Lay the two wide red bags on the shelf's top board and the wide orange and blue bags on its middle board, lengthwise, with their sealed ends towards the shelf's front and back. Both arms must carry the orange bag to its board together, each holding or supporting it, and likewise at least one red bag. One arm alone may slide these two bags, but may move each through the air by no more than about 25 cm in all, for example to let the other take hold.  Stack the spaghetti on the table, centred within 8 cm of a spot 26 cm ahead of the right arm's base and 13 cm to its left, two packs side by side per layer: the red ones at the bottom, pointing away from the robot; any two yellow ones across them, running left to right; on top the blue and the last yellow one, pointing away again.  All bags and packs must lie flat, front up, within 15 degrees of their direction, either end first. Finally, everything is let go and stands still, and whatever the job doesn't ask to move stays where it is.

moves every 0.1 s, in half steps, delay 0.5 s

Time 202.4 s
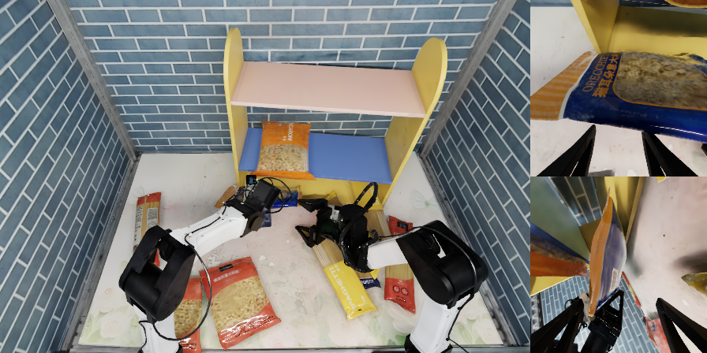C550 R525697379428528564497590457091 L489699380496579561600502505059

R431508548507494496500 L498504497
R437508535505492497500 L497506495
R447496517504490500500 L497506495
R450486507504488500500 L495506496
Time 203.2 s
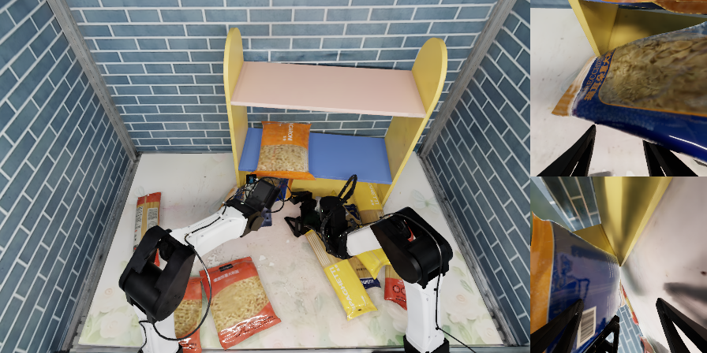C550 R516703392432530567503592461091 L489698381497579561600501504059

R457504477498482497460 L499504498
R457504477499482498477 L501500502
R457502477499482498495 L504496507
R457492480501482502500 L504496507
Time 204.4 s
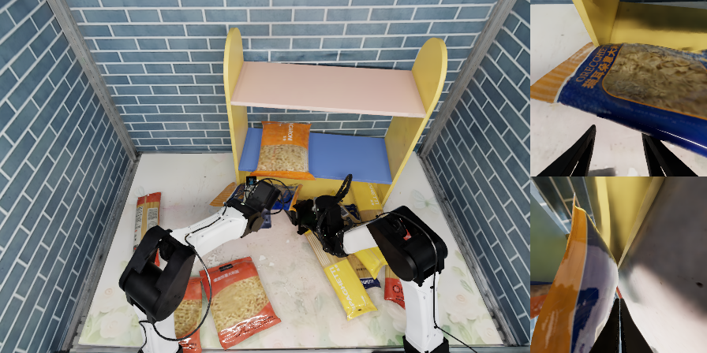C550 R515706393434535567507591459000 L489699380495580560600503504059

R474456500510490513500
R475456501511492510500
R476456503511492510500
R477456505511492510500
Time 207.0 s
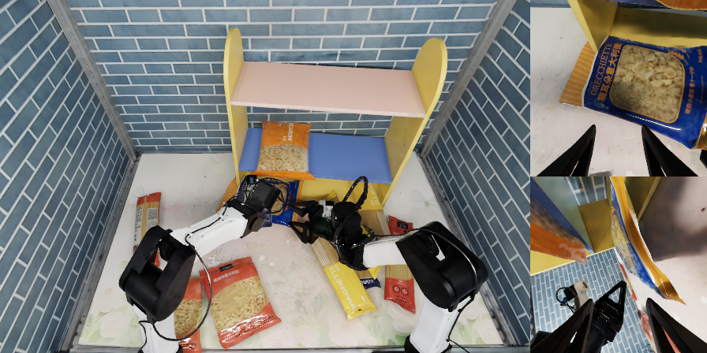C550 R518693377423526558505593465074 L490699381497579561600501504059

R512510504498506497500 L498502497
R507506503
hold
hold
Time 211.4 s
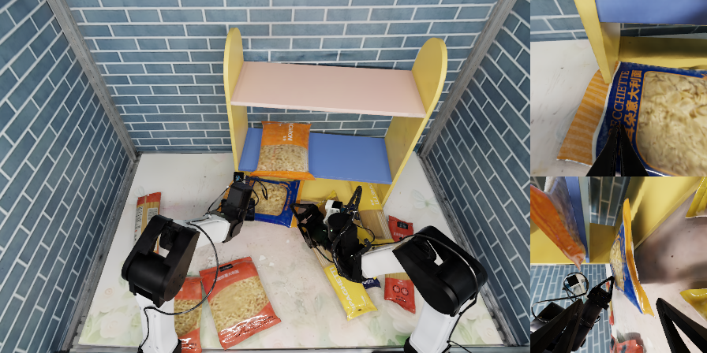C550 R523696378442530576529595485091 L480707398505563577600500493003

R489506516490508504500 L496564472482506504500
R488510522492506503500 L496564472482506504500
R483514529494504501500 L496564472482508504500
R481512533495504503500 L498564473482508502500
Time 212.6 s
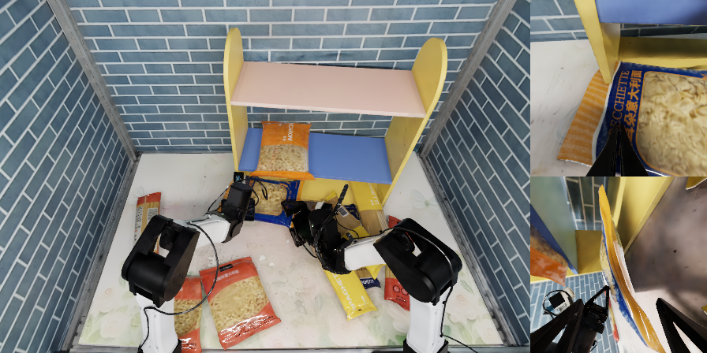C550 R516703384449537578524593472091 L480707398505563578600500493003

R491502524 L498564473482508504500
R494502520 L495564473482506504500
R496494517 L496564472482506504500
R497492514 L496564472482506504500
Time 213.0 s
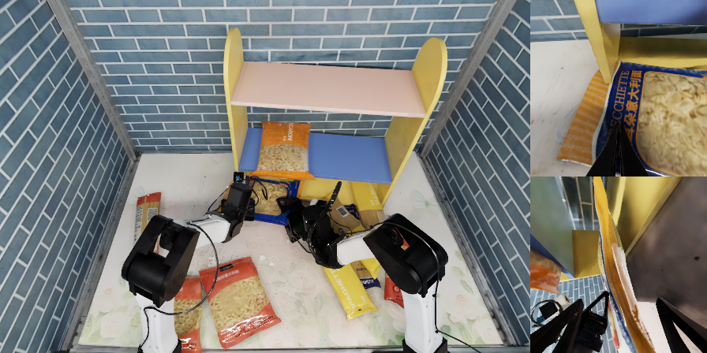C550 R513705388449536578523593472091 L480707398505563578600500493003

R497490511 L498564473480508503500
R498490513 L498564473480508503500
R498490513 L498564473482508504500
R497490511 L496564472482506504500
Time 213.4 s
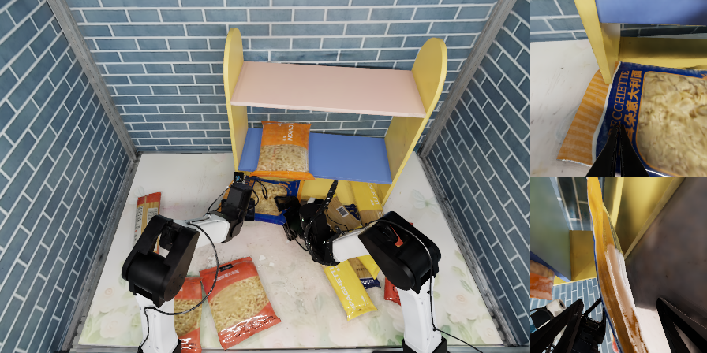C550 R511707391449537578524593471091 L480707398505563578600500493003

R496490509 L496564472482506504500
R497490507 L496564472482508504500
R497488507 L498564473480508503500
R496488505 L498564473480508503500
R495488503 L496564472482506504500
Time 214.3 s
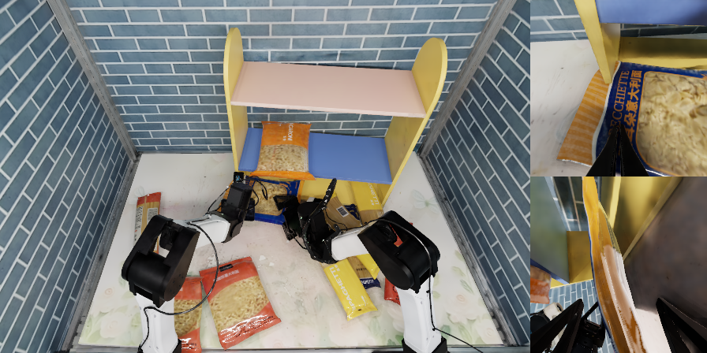C550 R511707391450539577524592469091 L480707398505563578600500493003

R498490504 L496564472482508504500
R498490504 L496564472482506504500
R498490504 L496564472482506504500
R498490504 L496564472482508504500
R498490504 L496564472480508503500
R499490503 L496564472480508503500
R499490503 L496564472482508504500
R498492501 L496562472482506504500
R498492501 L496562472482506504500
R498492501 L496562472482506504500
R498492501503500501460 L496562472482506504500
R498494501503500501460 L496562472480506503500
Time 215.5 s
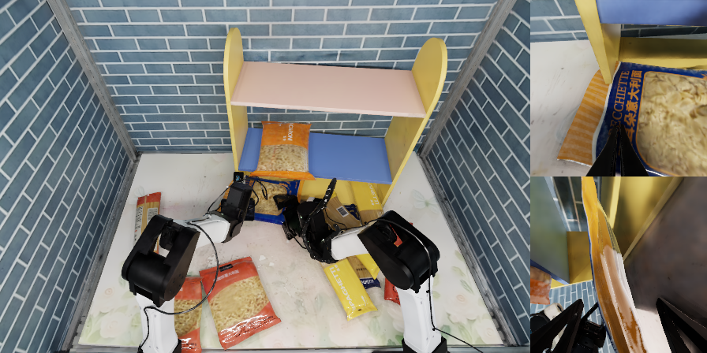C550 R511707392450539577523592469091 L479707398505563578600500493003

R497488502504498502460 L499562468480508503500
R493474504507500507460 L498566463477508505500
R493478504505500508460 L500566462477510505500
R495482503502502511460 L501568460475510506500
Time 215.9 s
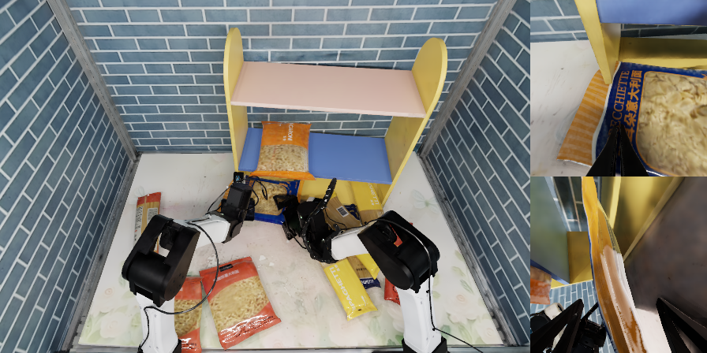C550 R511707392450539577524592469083 L479707398505562578600500493003

R495482503501504513460 L501566460475510506500
R495484503500504514460 L500566458475508506500
R497484502500504514460 L501566457475508506500
R497484502500504514490 L501566457475508506500
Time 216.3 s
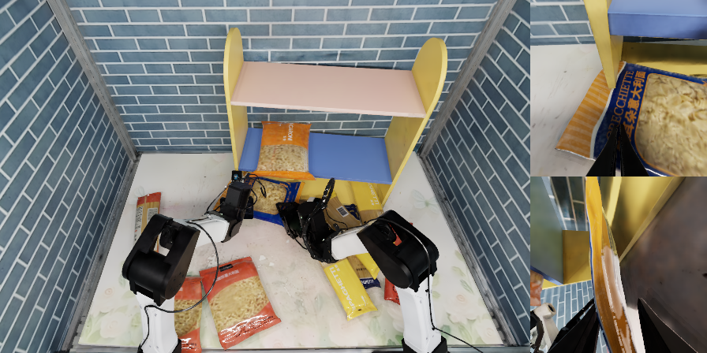C550 R512709392451541577529591470043 L478706400505560580600499495003

R497484502500504514490 L501566457475510506500
R497484502500504514490 L502566458475510506500
R498484504500504514490 L501564460475508506500
R498484504500504514490 L501564460474508507500
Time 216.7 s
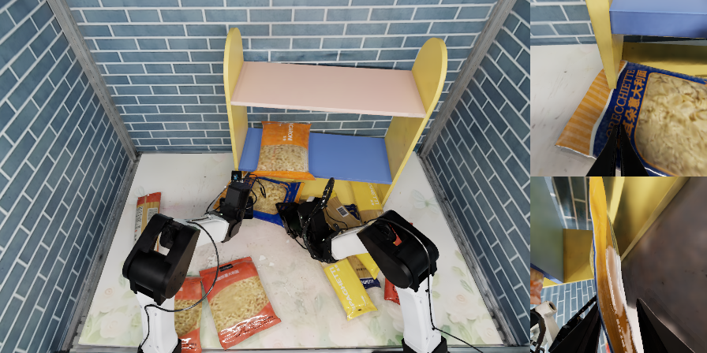C550 R512709392450540577530591471041 L478706400505560580600499495003

R498484504500506514490 L501564460474508507500
R497484502500506514490 L502564458474508507500
R497484502500506514490 L499558453473508505500
R497484502500504514490 L499552449471508506500
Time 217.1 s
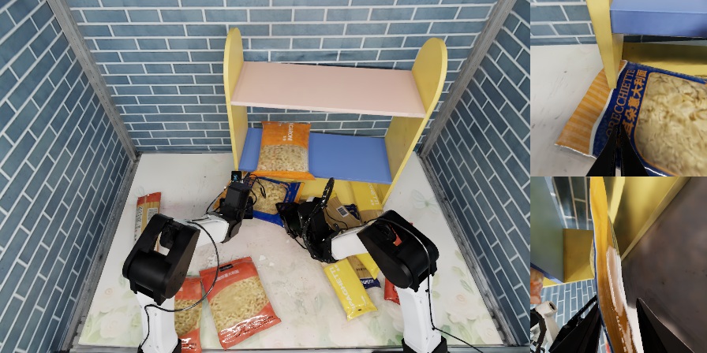C550 R512709392450540577530591471040 L478706400505560580600499495003

R497484502500504514490 L497536438469508507500
R497486502500504514490 L495516430468508508500
R497486502500506514490 L491494421468510508500
R498486504498506515490 L492474418469512507500
R497486502497506514490 L488452413473522505540
R497488499497504511463 L484418418480528503540
R497486492497504511464 L475396410484538501534
R498484485497504511464 L462394401481546500513
R499480472497504511490 L450400404484544501507
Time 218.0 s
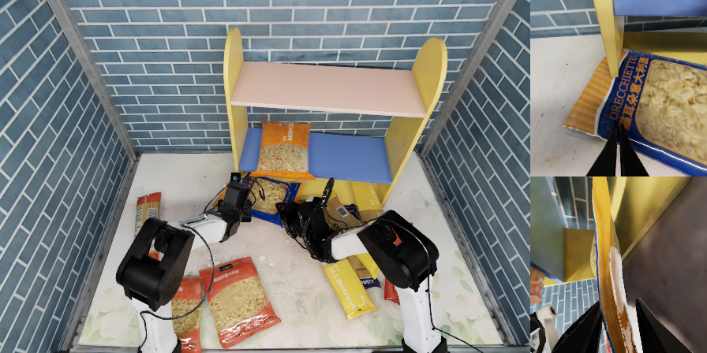C550 R512708392450540577529591472038 L477707393504569573600502493003

R500474462496506509490 L446404409486540500500
R499470449495504510490 L460408435494532499500
R496470441494502509468 L472408459504524495500
R493470436494500506473 L489422483511518495500
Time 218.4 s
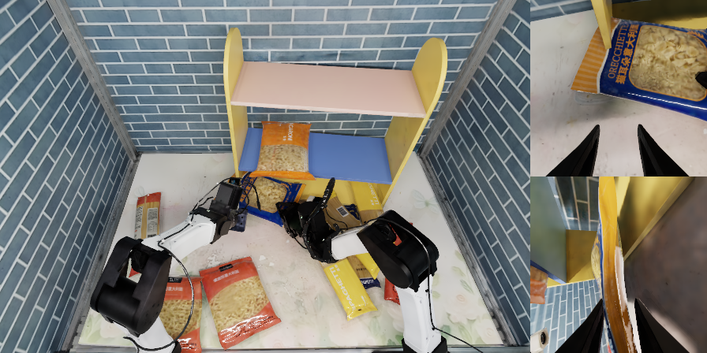C550 R512708392450539577528592472036 L474699379511579560598503478052

R489470434496500505478 L498436497513512494500
R488470432495500503485 L503448505513508494500
R488472432497500502491 L506448513517506494500
R490474435497498502500 L506448517519504493500
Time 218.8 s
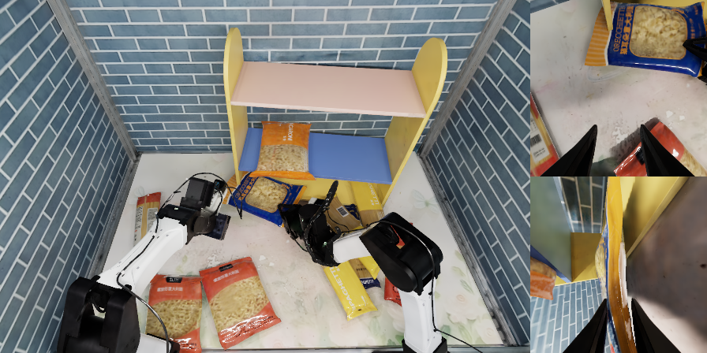C550 R513705389452537579525592472025 L464689366518586548593501464055

R495480439 L505448520520502495500
R503490448 L505448520520502495500
R511504458493502493500 L505448520520502495500
R523538465486502485500 L504452518519502493500
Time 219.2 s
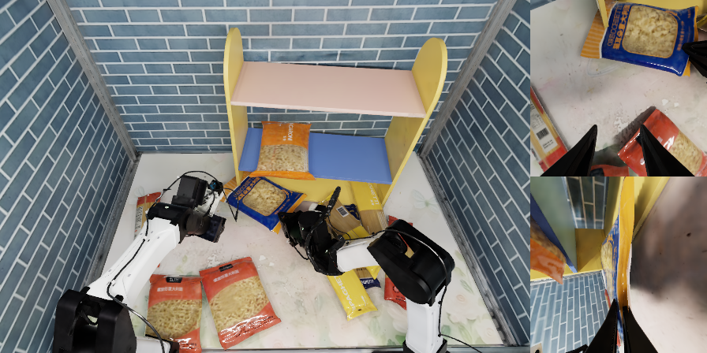C550 R511701381452537579523593471002 L462686363520587544591500460055

R529566470481504481500 L503464517516500495500
R500500500500500500500 L500500500500500500500
R500500500 L500500500500500500500
R502506499
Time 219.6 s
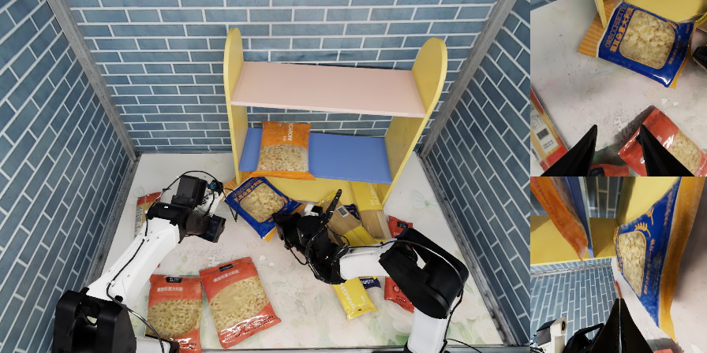C550 R506691375446528580516596478000 L462685363521587545591500459055

R507532493491500489500
R511552488485500483500
R511558488482500483500 L499504498
R511558488482500483500 L499504498
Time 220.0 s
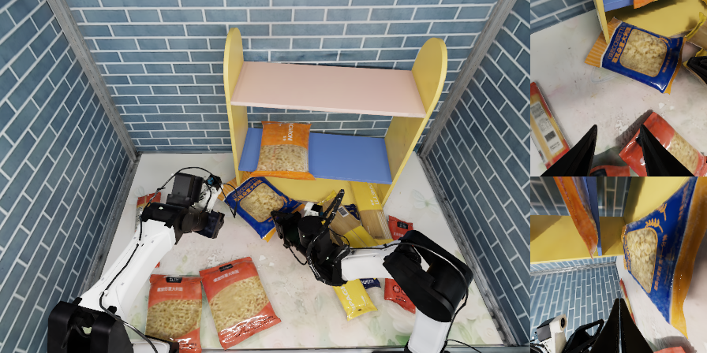C550 R505686375445523580512597481000 L463680364523583550591500458055

R511558488484500482500 L499504498
R511554488485500483500
R511548491486500485500
R510542489488500489500
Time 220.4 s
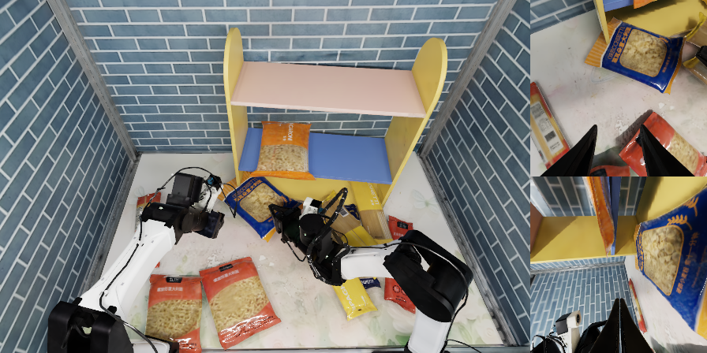C550 R504681376444516581508599486000 L463680364523583550591500458055

R507532493492500491500
R504518495495500496500
R502506499
hold
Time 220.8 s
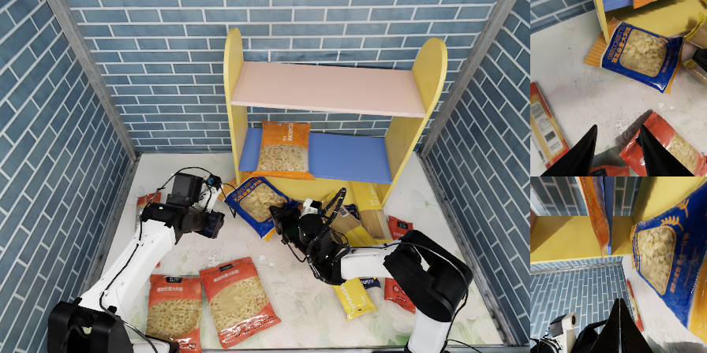C550 R504684376445520581510598483000 L463680364523583550591500458055

hold
hold
hold
R506500499500500500540
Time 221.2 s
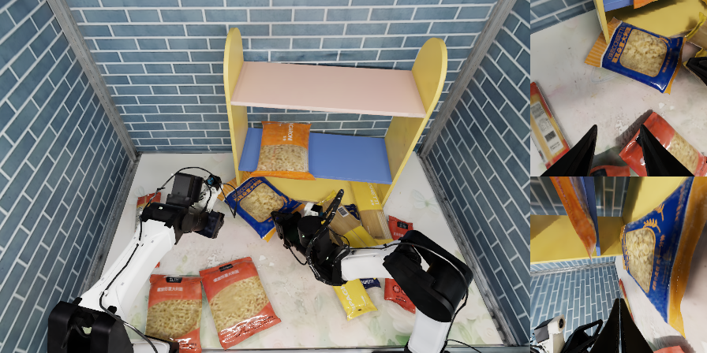C550 R505689375446526580515597479000 L462680364523583550591500458055

R512502497499500498540
R529504494500498496540
R543500490499498494540
R557496493500500493540
R561492495500502493526
R547500499502500496510
R533508501503500498500
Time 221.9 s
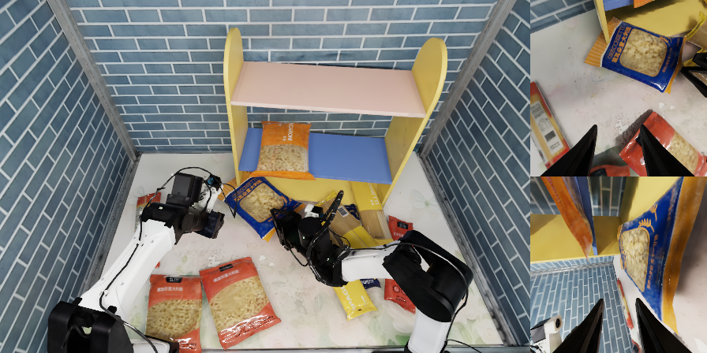C550 R506691374445528579516596477042 L462680364523583550591500458055

R515520502
R502522503504498500500
R491520512
R488522519
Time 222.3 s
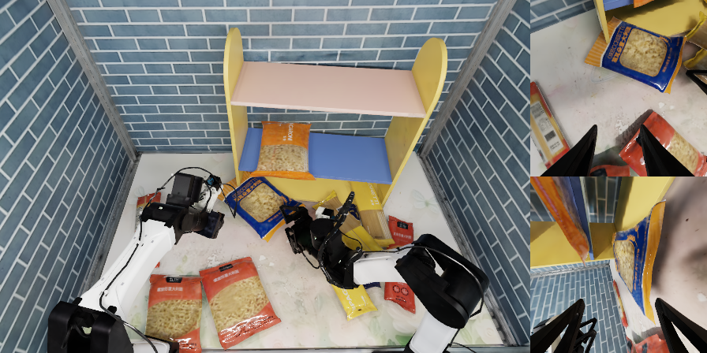C550 R515692372447531579519595475090 L462680364523583550591500458055

R480514532
R471504544506500501500
R462494556509502504500
R461492559509502504500
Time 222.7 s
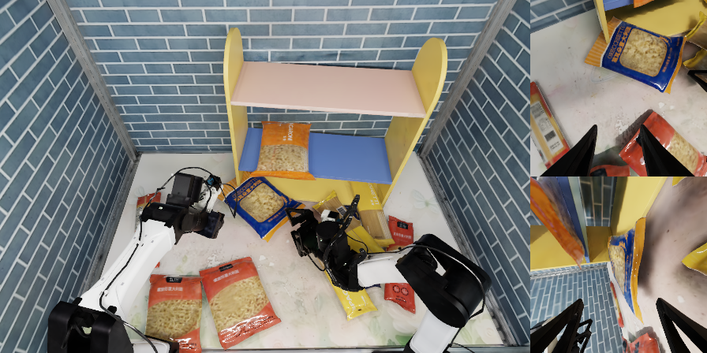C550 R518696372447533579520594474091 L462680364523583550591500458055

R462500556507502503500
R465506554
R467508553
R468510551
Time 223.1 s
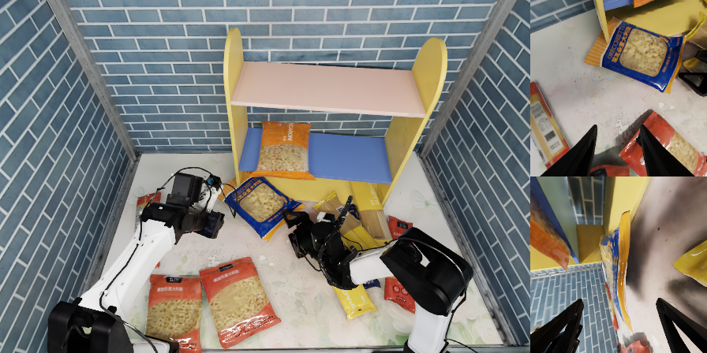C550 R516702374448535577522593472091 L462680364523583550591500458055

R472510546
R474508542
R478506537
R479504534
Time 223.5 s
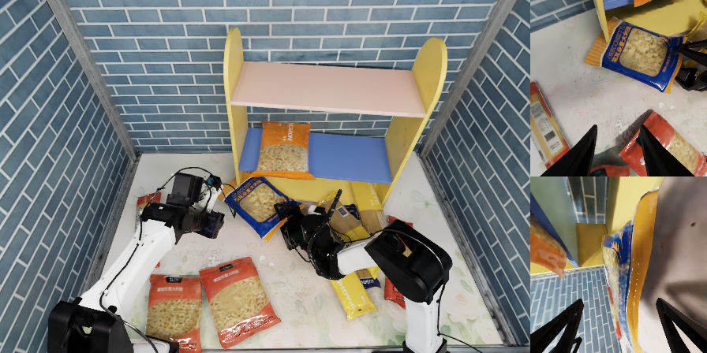C550 R510703382447533578521594474091 L462680364523584550591500458055

R483500529
R484492527
R486486523507500503500
R489484521507500503500
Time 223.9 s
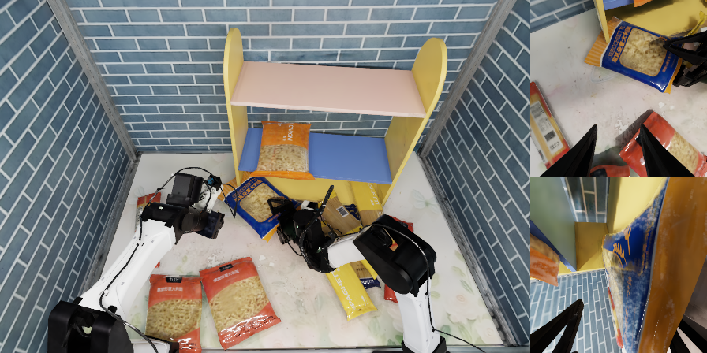C550 R505704387447532578520595475091 L462680364523584550591500458055

R491484520507500503500
R491484520507500503500
R491484520507500503500
R492484517507500503500
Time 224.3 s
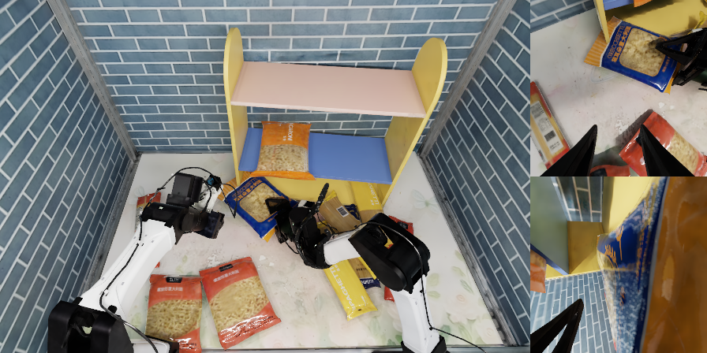C550 R504707389448535578522594472091 L462680364523584550591500458055

R494484513507502503500
R496484509507502503500
R496484509507502503500
R497484507507502503500
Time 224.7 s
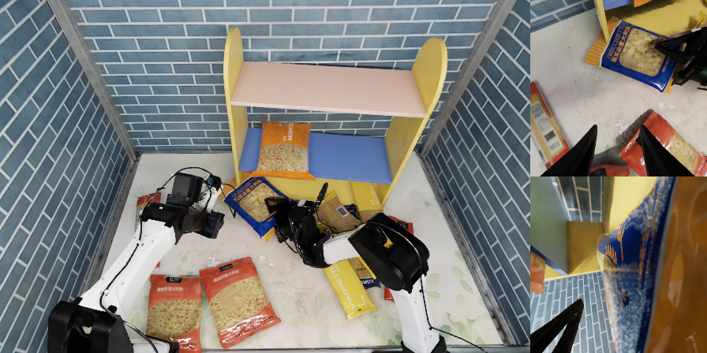C550 R504707389448535578522594472091 L462680364523584550591500458055

R497486507505502504500
R499486506505502504500
R499486506505502504500
R499486506505502504460
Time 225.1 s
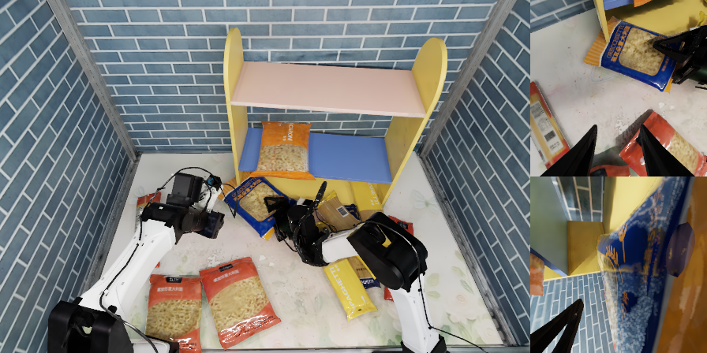C550 R503707390448535578522594473091 L462680364523584550591500458055

R499486506505502504460
R497472507507500507460
R494460506510500508460
R494460506510500508460
R494460506510500508460
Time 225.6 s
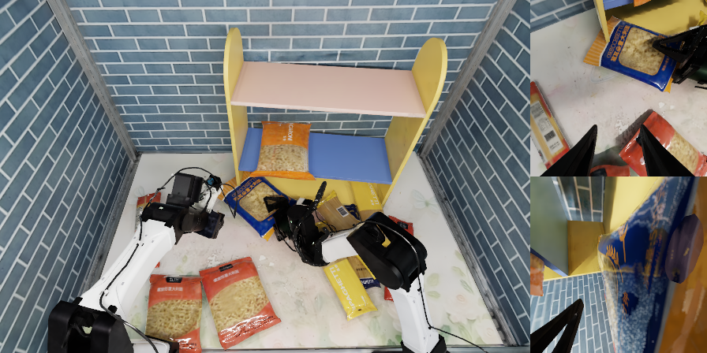C550 R503708391448536578523593473082 L462681364523584550591500458055

R494460506510500508460
R494462506510500508490
R496462505510500508490
R496462505510500508490
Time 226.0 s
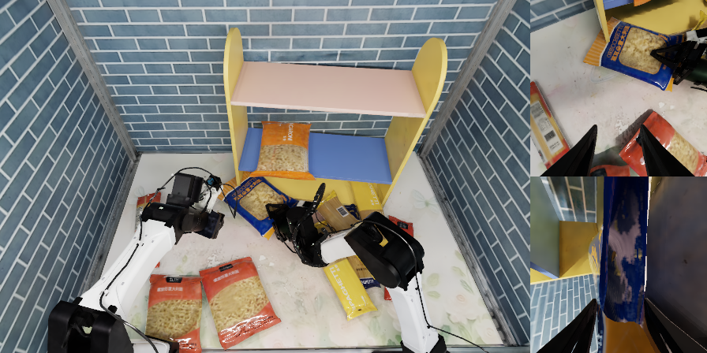C550 R504710390449538577525592471056 L462681364523584550591500458055

R496464505510500508490
R496464505509500506490
R496464505509500506490
R496466505507500507490
R496466505507500507490
R496468505509500506490
R496468505509500506490
R498464501508500509490 L489504479492488503500
R500462496508500509490 L476508458484478505500
R505454485507500512490 L458508413473458510500
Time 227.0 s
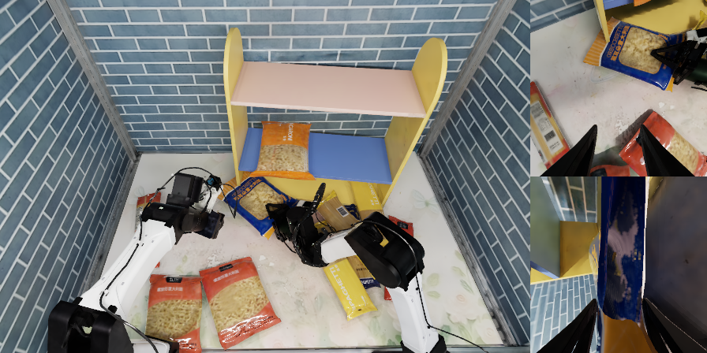C550 R504710390449538577525592471055 L462681364523584550591500458055

R509448476507502515490 L443498378466442514500
R515450463505504516490 L450476371474444511500
R523462453503506512490 L460464379482452509500
R531488436498510504490 L474464408490464506500
R532512423492512498490 L482466433496474505500
R532522414489514493490 L487472461500482504500
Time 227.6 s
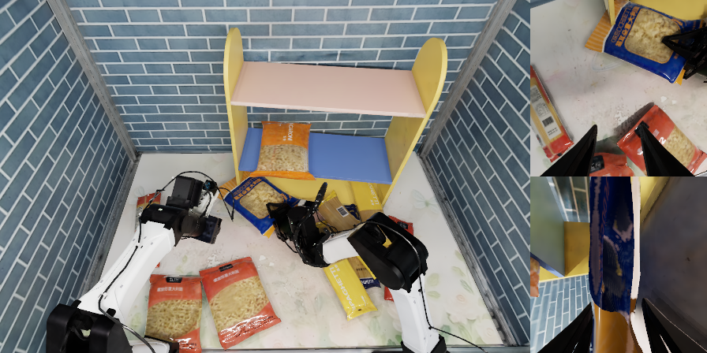C550 R504707389449536578523593472055 L459683357516588544595499468055

R534520415489516493490 L490472480504488502500
R548516418489522490490 L493474493506490501500
R563518419486530485490 L493476497507494503500
R583520421485538479490 L494476501507494503500
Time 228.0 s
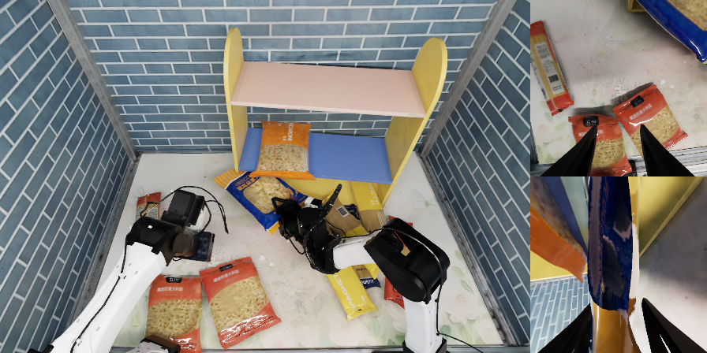C550 R508694384449525582513597478054 L456678341507592538599499486055

R598520423483546473490 L494478501507496503500
R608514428484550470490 L495476503508496502500
R615514431483552466490 L497482502506496501500
R616514437483550466490 L497488499
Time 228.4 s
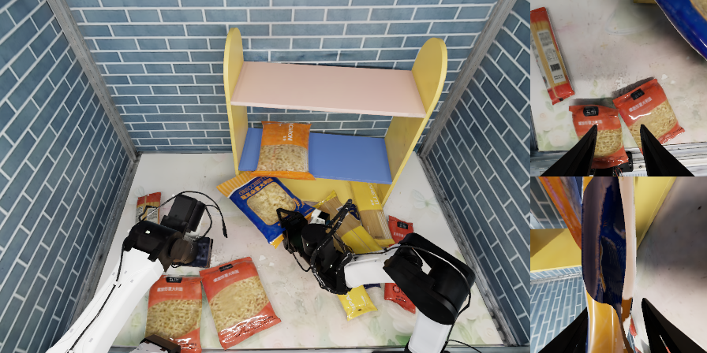C550 R511690371453525585511597477054 L455677337504593537599499490055

R617520442481550462490 L497496499
R618526451480548460490
R618526459480550460490
R614512472482548464490
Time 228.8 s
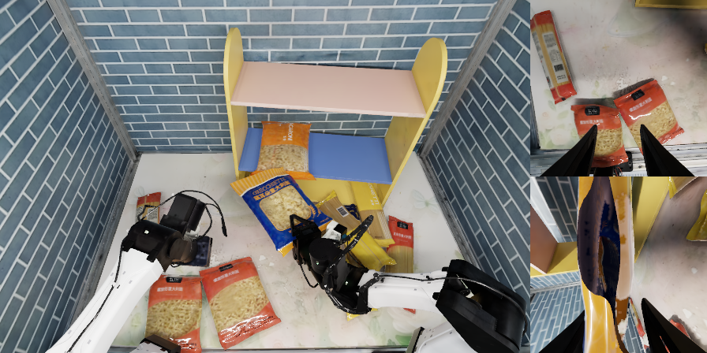C550 R520678360467523591505597478053 L455676337503592538600500491055

R612496480487548468490
R606486488489546471490 L507504496498492497500
R600486494489544474490 L511508491497482495500
R583500501487538471490 L534522467489450486500
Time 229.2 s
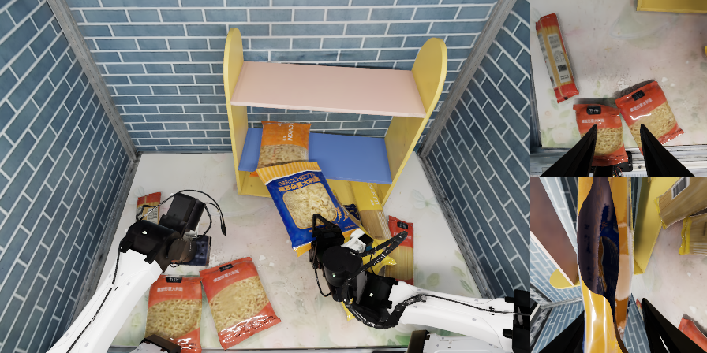C550 R533666351484521597497598478053 L454675337502592539600501492055

R570512503485534469490 L553538448481418481500
R550536502481524465490 L580556417476402480500
R533550501479516462490 L594572397473392484500
R522560498477512460490 L591576373478408495500
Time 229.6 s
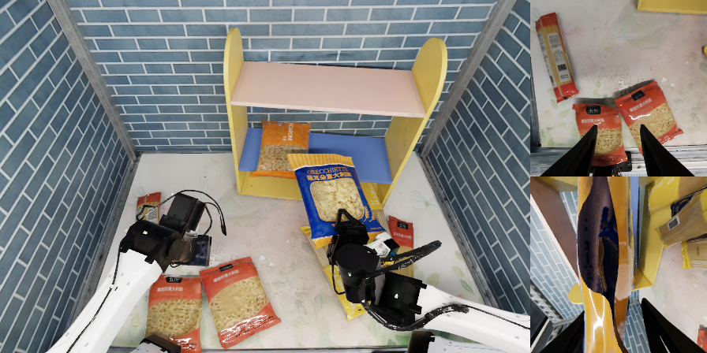C550 R546655349501519598488597481053 L455675337502592539600500494055

R518560498477510460490 L580578359485422507500
R518560498477510460490 L556574352493450516500
R516560499479510462490 L536566360500468523500
R515556498480510463490 L508552396504482521500
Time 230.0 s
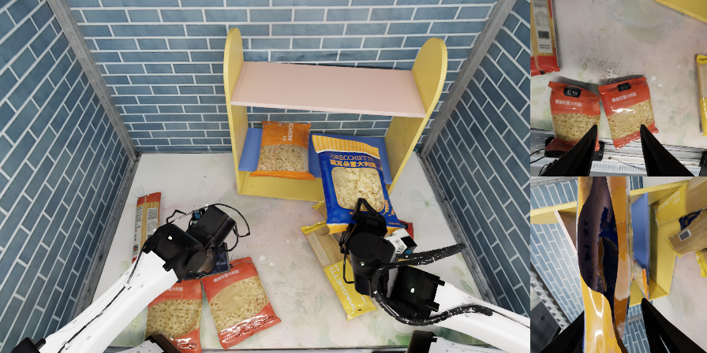C550 R554646349511516598480597487053 L468678328502594533598491520055

R512550497480506468490 L492540427506490522500
R513538494484504475490 L480524468506490517500
R513526494488504481490 L473518491505490516500
R513518494491502485490 L471514502503492517500
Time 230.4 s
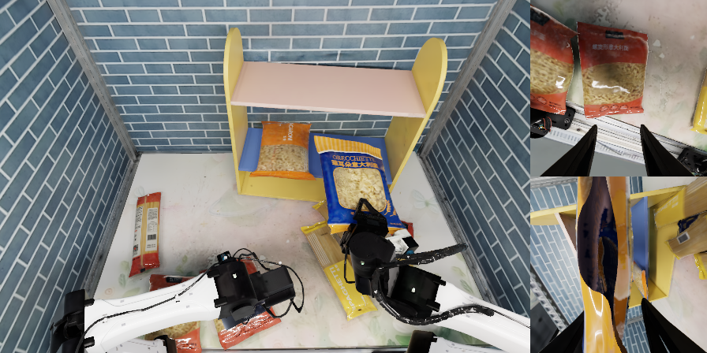C550 R555647349513517598482597486053 L487688305496597525591493540055

R510514496493502488490 L470512505503496517500
R507510496495502492490 L469512503502498518500
R505506497497502495490 L469512503502498518500
L473512502501498516500
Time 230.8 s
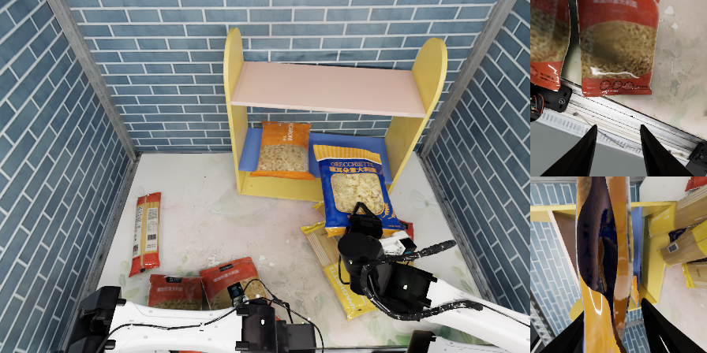C550 R555652350517521596490598481053 L491692292493596527591495542055

L478510502500500512500
L487506501500500507500
L493502500
hold
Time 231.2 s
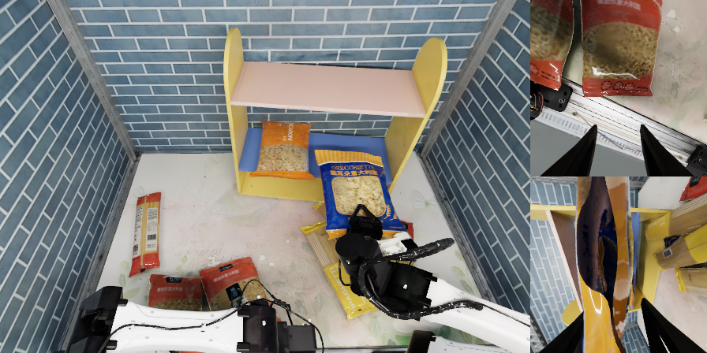C550 R556654349519523595495597478053 L490693292491596527590496544055

hold
hold
hold
R497498514501496502490
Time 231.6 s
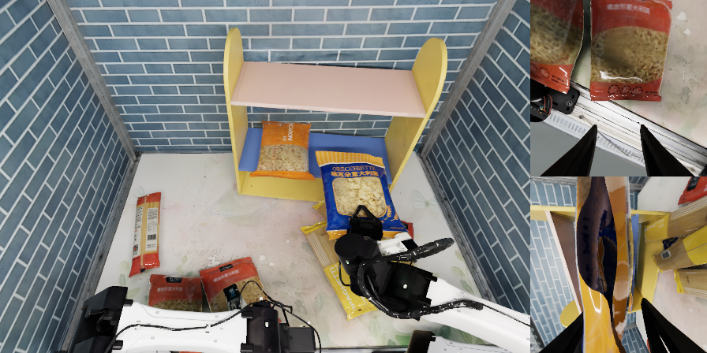C550 R557654349520523595496597477053 L487694292485595528589501545055

R494496525501494502490
R492494552502492503490
R485496575502486503490
R486502596500484504490
R487500604501482506490
R487492612503482508490
R485484613505482508490
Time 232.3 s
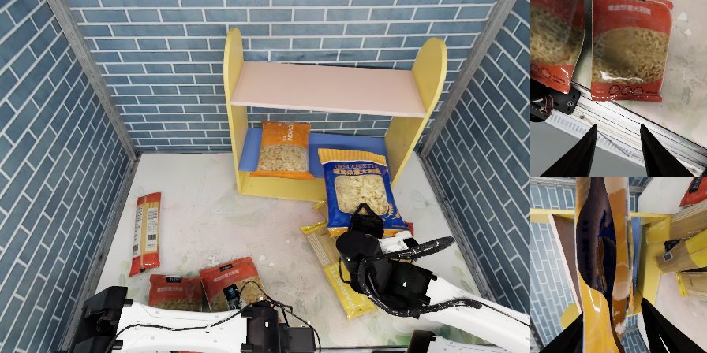C550 R558653351522522595496597478053 L487694292485595528589501545055

R485478615509482511490
R486476614509482511490
R486476614511484510490
R489474615512484511490
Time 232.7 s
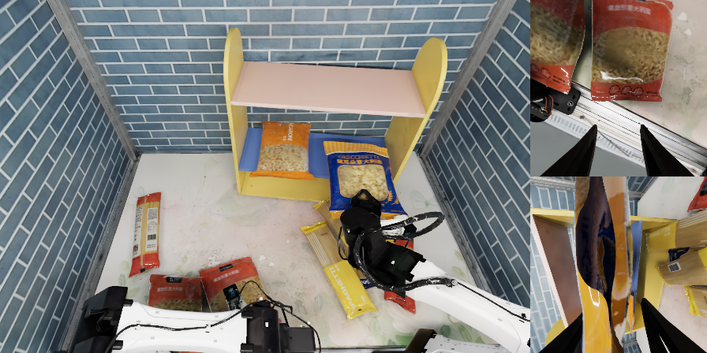C550 R563657365527526593497596474053 L487694292485595528589501545055

R487472612514484510490
R488470606515484512490
R487468597516484511490
R486468591516484511490
